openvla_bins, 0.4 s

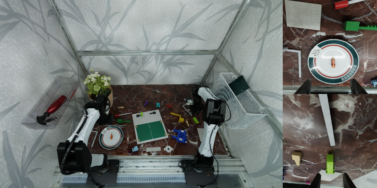R 444 168 956, 12 84 52, 94 -27 21, 33. L -240 201 810, 0 54 84, 100 -1 0, 59. Camera 902, -1 -64 -77

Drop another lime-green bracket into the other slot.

128 128 128 128 128 128 88 128 128 128 128 128 128 162
